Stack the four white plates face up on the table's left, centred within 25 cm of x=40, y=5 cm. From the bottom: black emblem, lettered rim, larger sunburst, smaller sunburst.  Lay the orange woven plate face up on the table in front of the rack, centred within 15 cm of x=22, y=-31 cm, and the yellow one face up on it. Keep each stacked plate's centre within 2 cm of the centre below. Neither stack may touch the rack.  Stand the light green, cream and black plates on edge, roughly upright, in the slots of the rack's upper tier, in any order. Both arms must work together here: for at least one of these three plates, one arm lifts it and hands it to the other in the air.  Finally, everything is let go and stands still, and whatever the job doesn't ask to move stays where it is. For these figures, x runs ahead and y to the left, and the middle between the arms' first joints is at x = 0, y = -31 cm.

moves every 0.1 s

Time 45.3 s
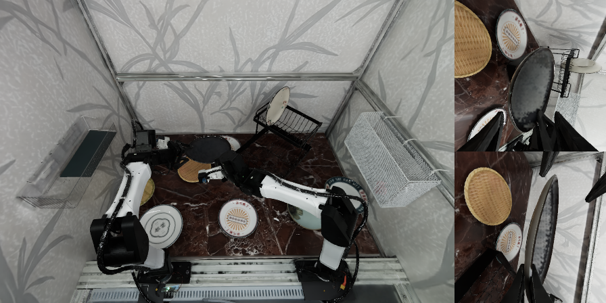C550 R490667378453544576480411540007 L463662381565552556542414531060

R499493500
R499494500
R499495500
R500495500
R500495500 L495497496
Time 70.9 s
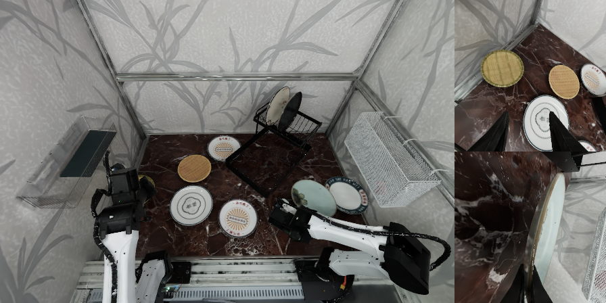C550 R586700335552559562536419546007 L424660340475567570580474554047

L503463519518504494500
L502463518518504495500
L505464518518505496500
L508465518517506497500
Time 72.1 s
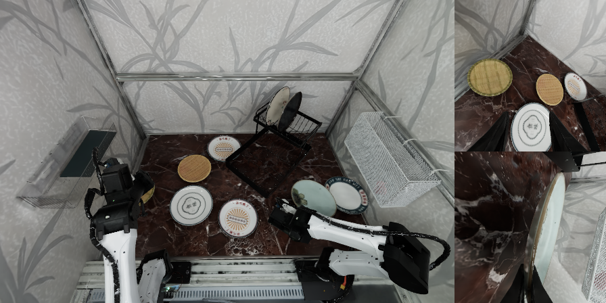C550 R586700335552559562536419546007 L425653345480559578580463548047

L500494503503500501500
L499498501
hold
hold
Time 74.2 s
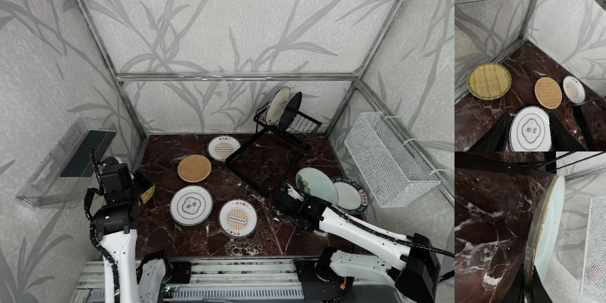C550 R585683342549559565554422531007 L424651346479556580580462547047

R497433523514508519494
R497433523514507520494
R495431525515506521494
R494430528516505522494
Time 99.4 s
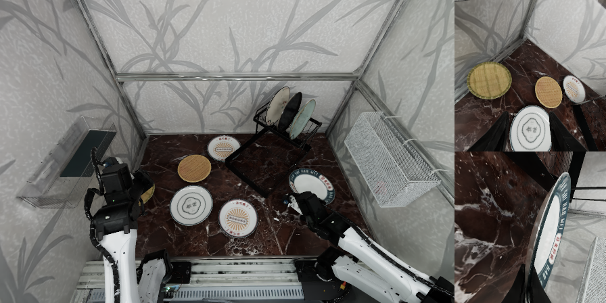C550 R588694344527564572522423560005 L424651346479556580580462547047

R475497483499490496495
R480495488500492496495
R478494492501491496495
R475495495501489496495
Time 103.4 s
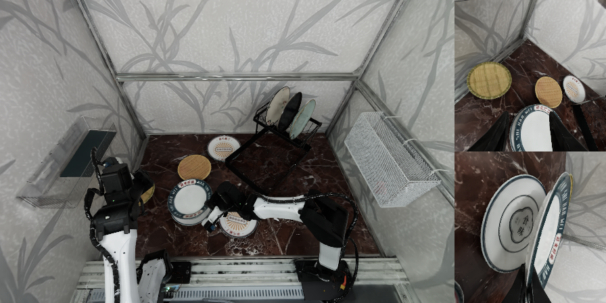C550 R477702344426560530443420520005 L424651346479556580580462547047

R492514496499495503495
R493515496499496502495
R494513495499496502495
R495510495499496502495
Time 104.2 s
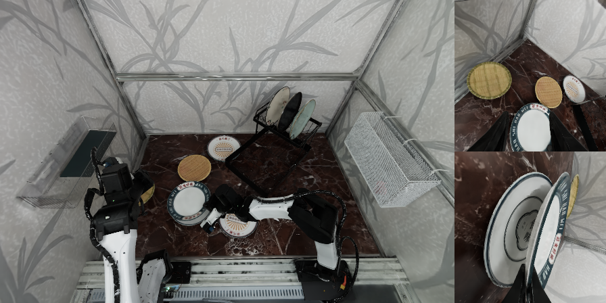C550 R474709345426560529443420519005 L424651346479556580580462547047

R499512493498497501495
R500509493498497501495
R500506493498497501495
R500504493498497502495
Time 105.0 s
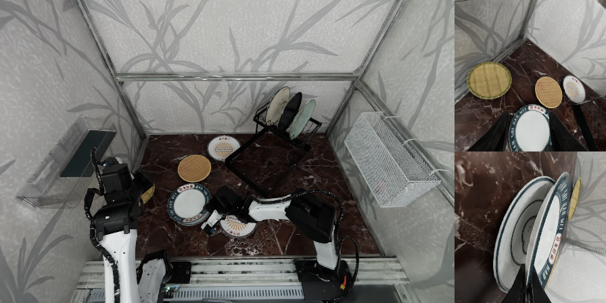C550 R474712344425560528443420518005 L424651346479556580580462547047

R499501497
hold
hold
hold
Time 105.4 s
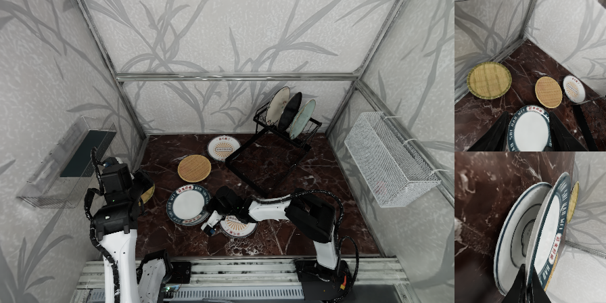C550 R474712343424559525443420518005 L424651346479556580580462547047

hold
hold
R501501501500501499520
R501500501500501500520
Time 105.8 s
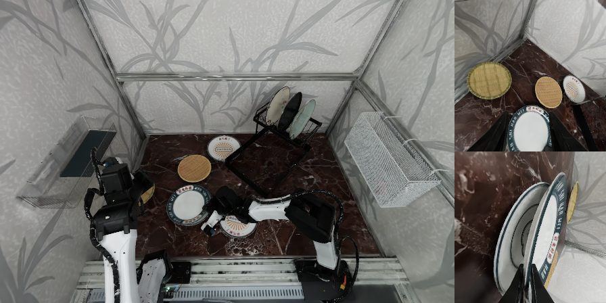C550 R474712343423559526444419518016 L424651346479556580580462547047

R501501501500501499516
R502503500
R502503500
R503503500
R504504500498501495500 L501505504499502497500
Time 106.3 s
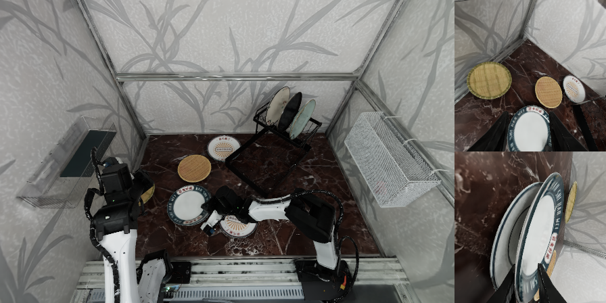C550 R473711343423558526444419517024 L424651346479556580580462547047

R505505499497501491500 L503510508498503495500
R509503498495501486500 L506520517496506490500
R511498498495500483500 L508531525494508486500
R510497498496500486500 L506528523495507487500
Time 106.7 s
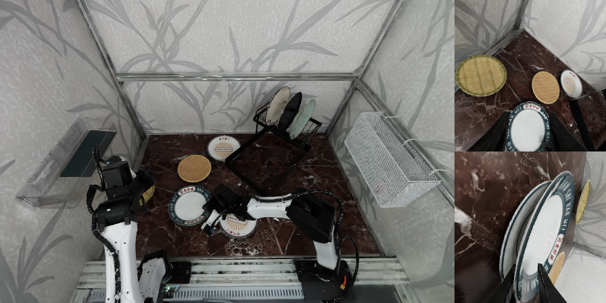C550 R475713343430568523436426521024 L426657350489562577579458545047

R519493494496500487500 L509528524496508485500
R526489491497500488500 L510525526497509484500
R524483492498500491500 L509519522499507486500
R530477487498502492500 L510524525498508484500
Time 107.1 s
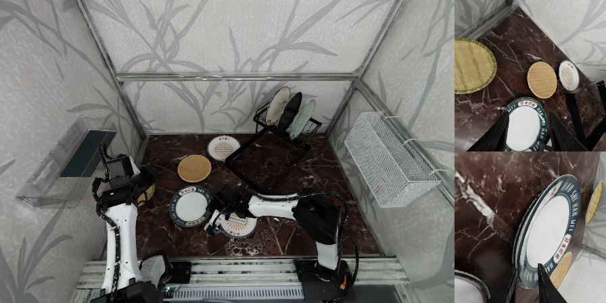C550 R480711341437575521429433523024 L428667357503568573575450543047

R535475484498503493500 L511526525497508483500
R535480484498504494500 L509522523498507485500
R540490481498507494507 L509522521497507486500
R545503477498511494507 L509520519498507486500
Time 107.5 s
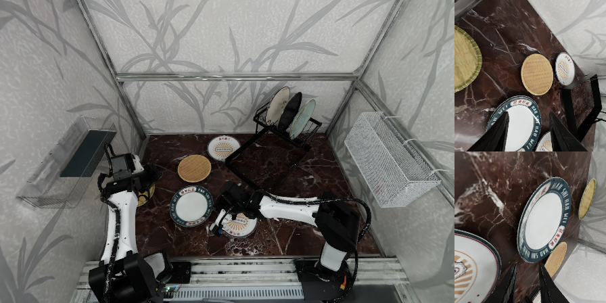C550 R488704338438575524429434525029 L430675364517570569571442541047

R550510473498513494500 L509521520498507485500
R539505478499511496500 L507517516498505487500
R535497483502513500506 L508517516498506487500
R536493485503515502506 L508517516498506487500
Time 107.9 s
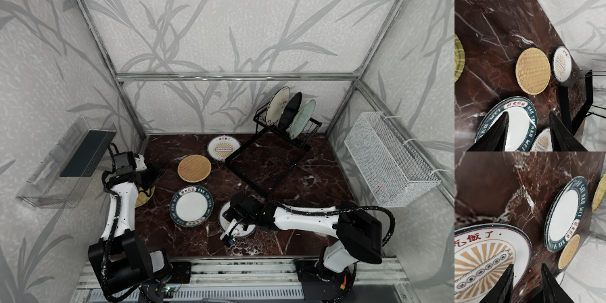C550 R500706330443577530430436532035 L432681369529570565566436539047

R542494480504516502500 L508520519497507486500
R534493485503515502500 L507515516497505488500
R534493487504516503506 L506512517498505488500
R538495487504517503506 L506509519499506487500
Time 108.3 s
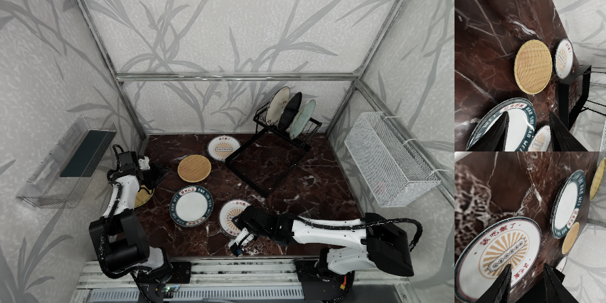C550 R509703324444574537436432536039 L434689373539570560561432540047

R545497483504518502500 L507513522498507486500
R538496488503516502500 L506512517498506487500
R540498489503517501505 L508514516498506487500
R544502488504518500505 L509514517499507487500
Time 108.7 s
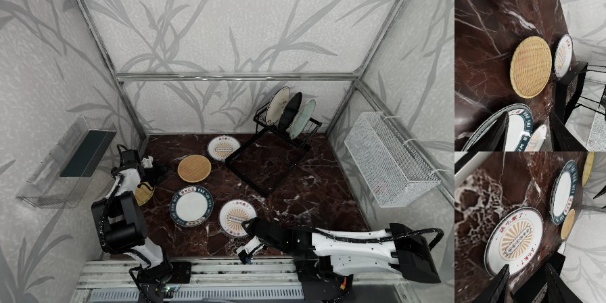C550 R520699317444567548446426540045 L436696379550567554555427540047

R547504485504518500500 L509516520498507486500
R539504492503516499500 L508513514499506489500
R526510504502514499500 L510512509500505492500
R516517510502511498500 L511510506501504494500
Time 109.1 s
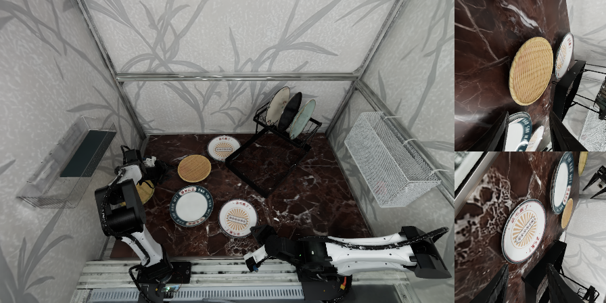C550 R527699313446564555453423544046 L436701384557564551550424540047

R510520509502508498500 L511512506501503495500
R505515508502506500500 L511516504499502495500
R501509508502505502500 L511516501498502495500
R500506507502504503500 L510515499497501494500
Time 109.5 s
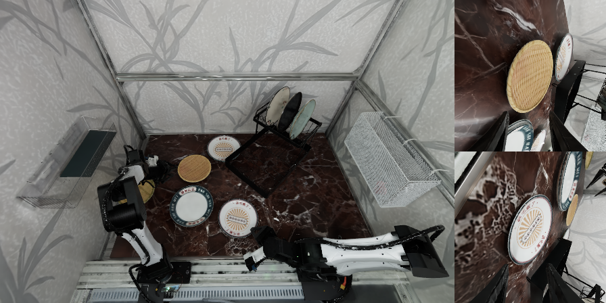C550 R527703314448564557454423544046 L438704387557563552551423537047

R501507507501504502500 L509515498497501494500
R503507507501504502500 L510515498497501494500
R503507507501504501500 L510515497496501494500
R503508506501503501500 L510514497496502495500
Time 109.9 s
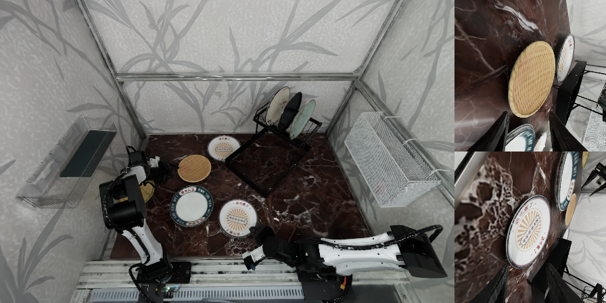C550 R526704315446562558458421545046 L438707388558562553551422537047

R503507505501503500500 L509511496496502495500
R505505504501503499500 L508509495496501495500
R505504504501503499500 L507506494497501495500
R506504504501503498500 L507506494497501495500
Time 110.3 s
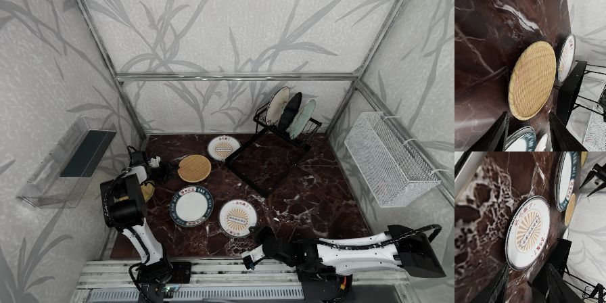C550 R526705315446561558459421545046 L439708389558562553551422537047

R506504503501503498500 L507506493496501495500
R506504503501503498500 L507506493496501495500
R505504502 L506506494496501495500
R504503501 L505506494496501496500
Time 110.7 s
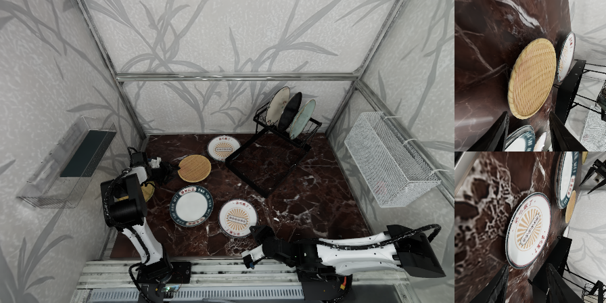C550 R527705316447561560459420545046 L440709388560561552548421537047

R503502501 L504504496497501498500
R502501500 L502502497
L501500498
hold
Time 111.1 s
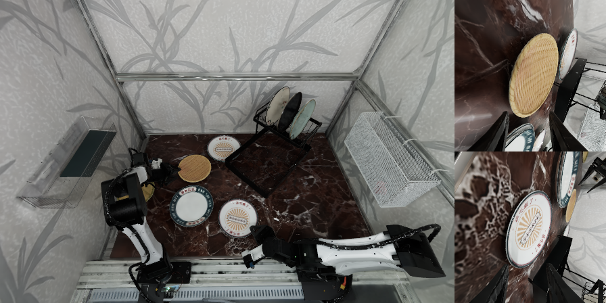C550 R527706316448561560459420545046 L441710387561561550547421539047

hold
hold
hold
hold
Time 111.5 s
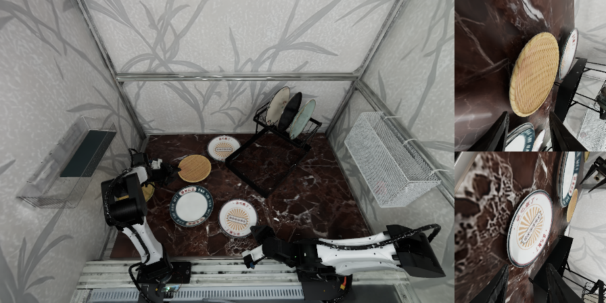C550 R527706316448561560459421545046 L441710387561561549547421539047

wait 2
R498503501 L500502502
R497506503 L501504503
R495513507 L503511506
R492518509500499500500 L505518508502499501500
R488521510 L506523510
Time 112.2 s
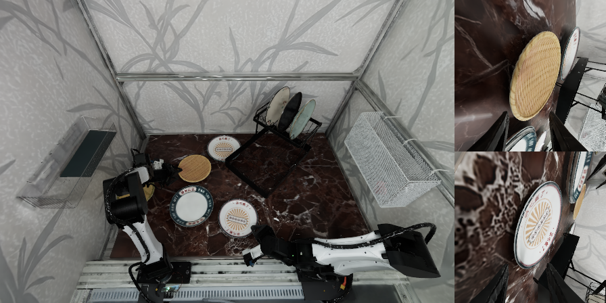C550 R529711318452563561457422546046 L442712387562561549548421538047

R484520510501496503500 L506523511
R479512511501496505500 L506516515502498502500
R476505512501496506500 L506510517502497502500
R476501512501496505500 L508506517502497502500
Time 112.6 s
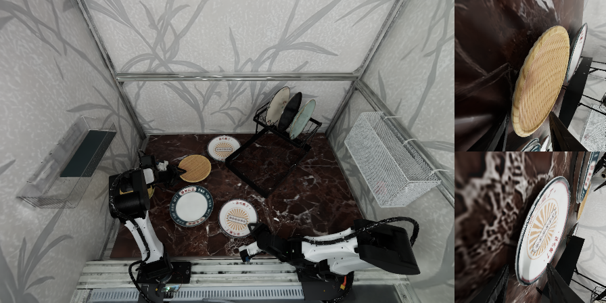C550 R526717323452561563459421546046 L446718390563561548547421538047

R477502512500495502500 L508504518502497502500
R483502506499495500500 L503503515502497502500
R488502501499495499500 L498501512502496503500
R492503497498495499460 L494499511502496503460
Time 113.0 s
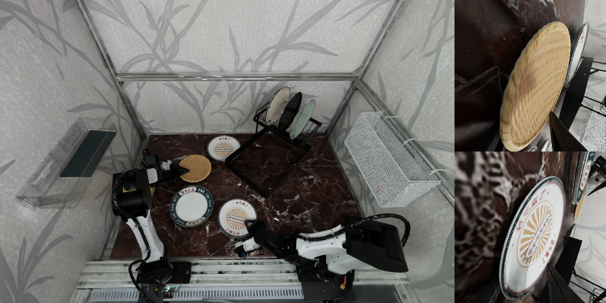C550 R523717326451560563460420545046 L449719391563561548547420538047

R492503497498496499460 L494499510502497503460
R492501498499497500474 L495498509502498502473
R492499499500497501494 L495499508502498502493
R493500499499497500494 L494505504499497504495
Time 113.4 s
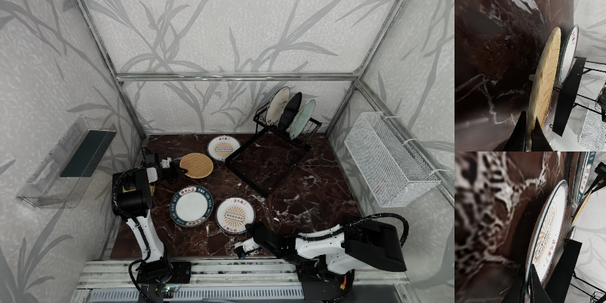C550 R522717326450560562459420544005 L450716394565557550545418535004

R496502498499498499495 L494510500497496505500
R498503497 L494510500497497505500
R500504497 L494510500498497505500
R501498497 L494504500498497504497
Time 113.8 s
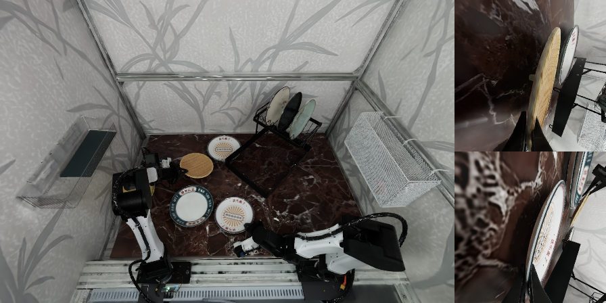C550 R521717326449560562460420544005 L450716394565557551545418535004

R501493497 L493498500499497504497
R501480497499499499495 L494485500500497502497
R501468498500499500495 L494472500502497500497
R501454500 L495456500504498498497
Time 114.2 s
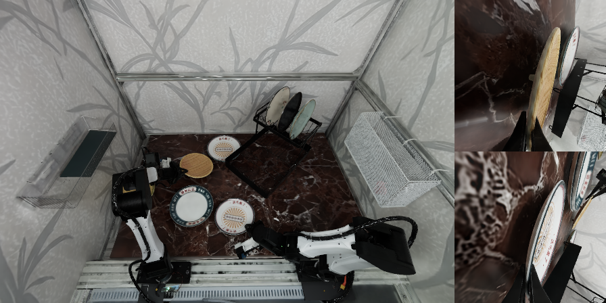C550 R521714324450564558455424546005 L449715393563559551546419538004

R498442504504501504495 L497441500507499495497
R497451505505502506495 L499445502508501494497
R498467506504503505495 L502449505510502493497
R500483505503503503495 L504457506510504493497
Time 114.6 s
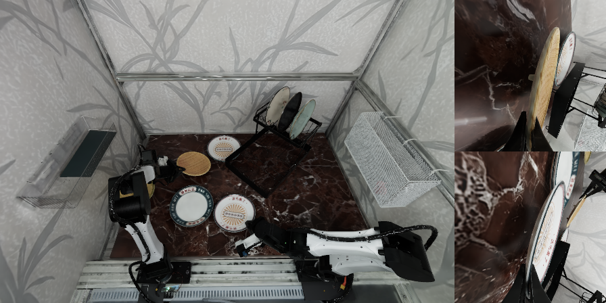C550 R521704324449564557454424545005 L447710392560561552545421541004

R499486506504503503495 L506463504509504493497
R495481507505503506495 L506464505510504494497
R492478508505503508495 L505463506511504494497
R493478508505504508495 L506464506511505494497
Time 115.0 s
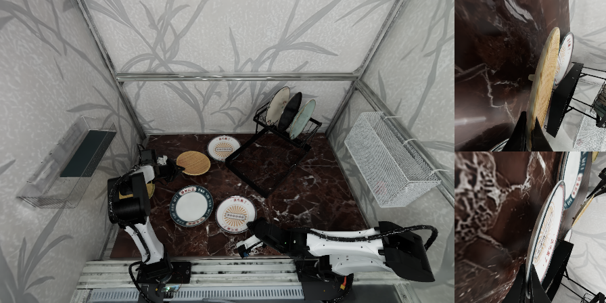C550 R522705324451566557453425545005 L447707393560560553545420540004

R493480508505503508495 L506470505509505494497
R495485506504503506495 L508481502506505494497
R497491504502502504495 L508492499503504495497
R498496502 L506499498501503496497
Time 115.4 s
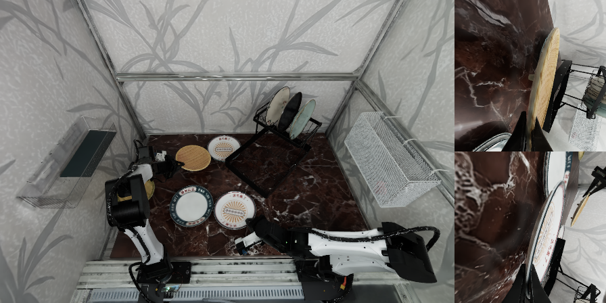C550 R521701326449561561458421543005 L448701394564554555542416533004

L504501498
L502502499
L501504499
L500505499
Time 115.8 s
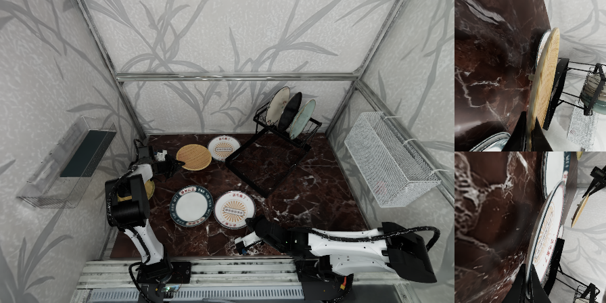C550 R521700326449560561458420544005 L449700394565552555541415532004

L500505498
L500505498
L500505498
L500505498
L500504499
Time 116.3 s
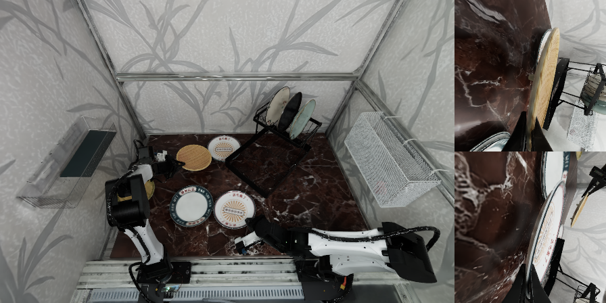C550 R521700326448560561459420544005 L449700394566552555541415532004

L500503500
L499502500
L500502500
L500502500
L500502500
R505495500500501500496 L507502494499503501497
R511488500500502500496 L514501487499507500497
R519478501500504500496 L524501477499511500497
R526473502499506498496 L533499468499516499497
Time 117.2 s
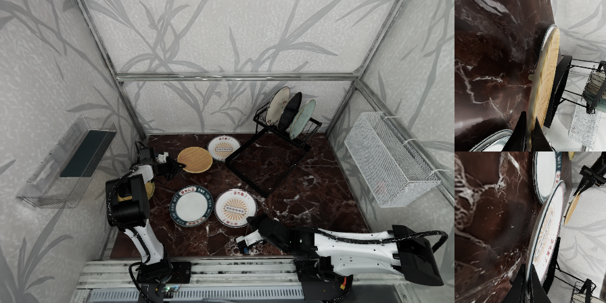C550 R522694326447558562462418544005 L451703391567554551543416532004

R532473503499508496496 L540495462500519498497
R528488503498507494496 L531489471502516498497
R531491502498507492496 L530486471502516498497
R534491502497508491496 L532488469502517498497
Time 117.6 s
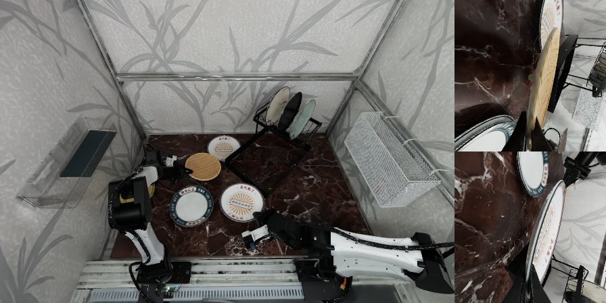C550 R528684326449557564466418546005 L460703383574553541546415527004

R538481503498509492496 L537490463501519498497
R530485503499507494495 L531491468500516497497
R531486503499508494496 L531492467500516497497
R534488502498508492496 L531493466499517497497
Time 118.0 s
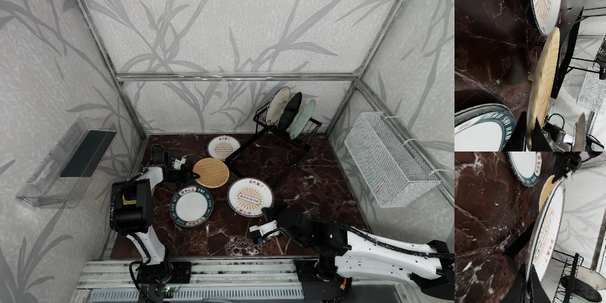C550 R535676327453557567469418548005 L469702376579553529550415519004

R538482503497509492496 L536493462499519497497
R539474503498509494496 L540493459499520497497
R540474503498509493496 L540493458498521497497
R539479501497509492496 L538494458498520497497
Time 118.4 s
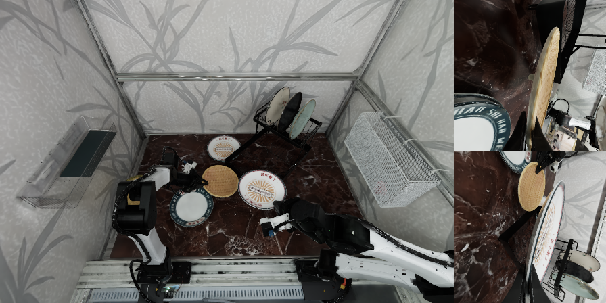C550 R544663329458557570474418551005 L480703366583554513553416510004

R539481501497509491496 L537494459497520496497
R539481501497509491496 L537495459497520496497
R539481501497509491496 L535495459497519496497
R538479501497508492496 L535497459496519497497
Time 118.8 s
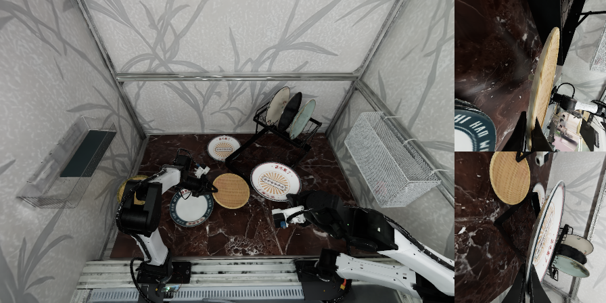C550 R554652330465558574478418554005 L492703357584554497554416500004

R537480500496508492496 L535498459496519497497
R535480499496506492496 L535500459495519497497
R523493498495503492495 L536501459495519497497
R512505496495500492496 L535503461494519498497
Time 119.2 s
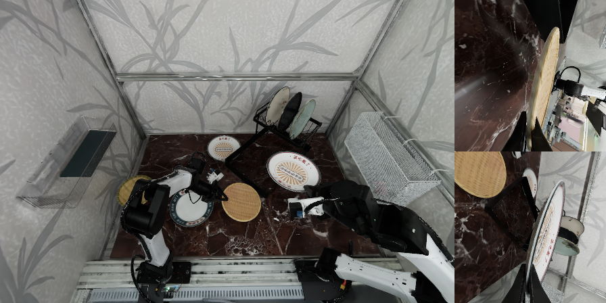C550 R565641331471556578485417554005 L503704346582554481552416489004

R503516496495497491496 L535503462494518498497
R500516497495497492496 L524500472494513498497
R500513498496498493496 L524499474495513498497
R499512499496498494496 L527500474496514497497
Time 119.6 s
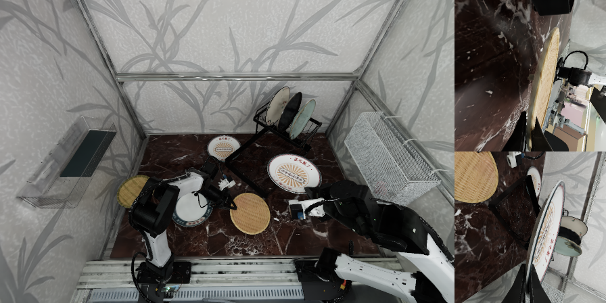C550 R565642330472559576481419556005 L512707338578554469551416482004

R499511499497499495496 L530502472496515498497
R500508500498499497496 L524502474495512498497
R500505499 L514507484496508498497
R501504500 L507510492497504497497
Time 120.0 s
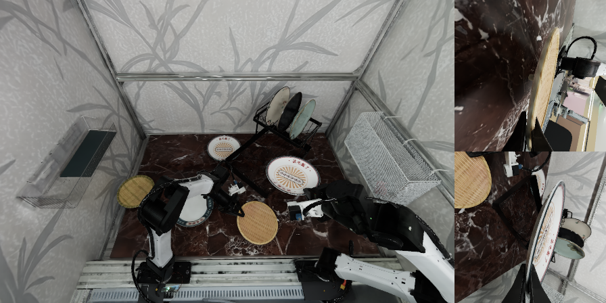C550 R565644330473561575478421557005 L519709331574554459549416477004

R500503500 L505513497498503497497
L504513495498503498497
L502512493497503498497
L501511491496503499497
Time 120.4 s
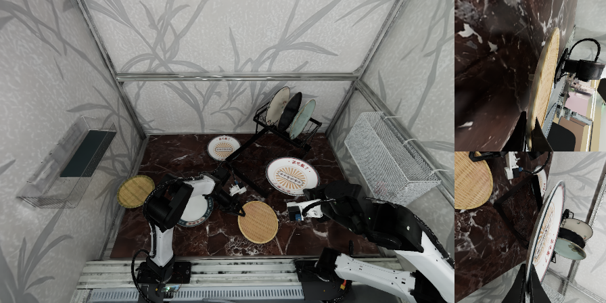C550 R565645330474562574477421557005 L521714334575553460547415475004

L500511490496503499497
L500510490496503499497
L500510489496503499497
L500509489496503499497
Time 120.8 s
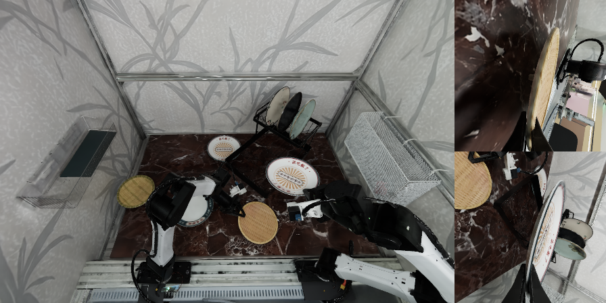C550 R565645330474562574477421557005 L521716334575553461547415474004

L500507488495503500497
L500504488495503500497
L499503488495503500497
L499503489495502500497
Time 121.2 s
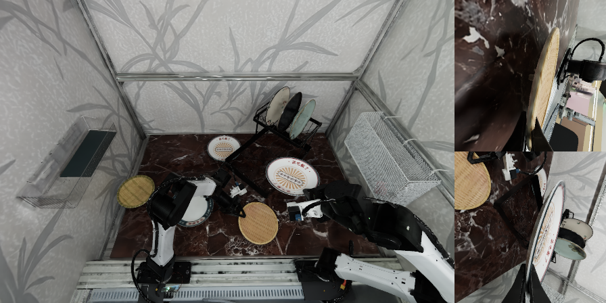C550 R565645330474562574477421557005 L521717334575553461546415474004

L498503489495502500497
L498503489495502500497
L498503489495502501497
L498502491496502501497
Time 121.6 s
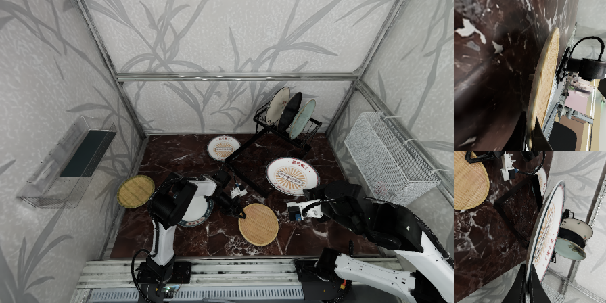C550 R565645330474562574477421557005 L522718332575552459545414475004

L498501494497501501497
L498501497
hold
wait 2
L500500500500500500531
